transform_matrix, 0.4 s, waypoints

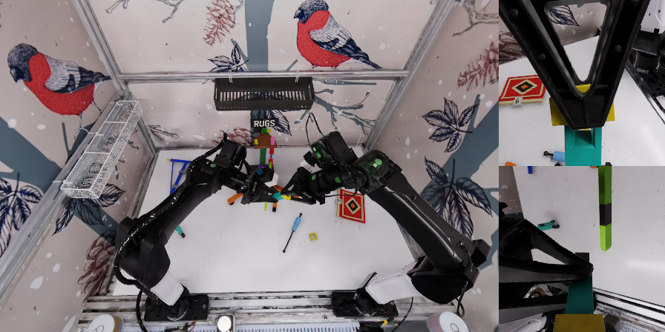R 230 -49 329, 19 62 -76, -13 -75 -65, 25. L 246 -13 292, -20 -89 -40, -95 28 -14, 20. Camera -126 65 876, 65 -1 -76, -2 -100 -1
right matrix: 0.972 -0.130 0.194 0.230 -0.225 -0.749 0.623 -0.049 0.064 -0.650 -0.757 0.329; gripper: 0.025
left matrix: -0.241 -0.949 -0.203 0.246 -0.352 0.281 -0.893 -0.013 0.905 -0.144 -0.402 0.292; gripper: 0.020

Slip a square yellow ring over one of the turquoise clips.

right matrix: 0.972 -0.135 0.193 0.234 -0.227 -0.751 0.620 -0.048 0.061 -0.646 -0.761 0.324; gripper: 0.000
left matrix: -0.239 -0.952 -0.193 0.248 -0.375 0.274 -0.886 -0.012 0.896 -0.139 -0.422 0.290; gripper: 0.000
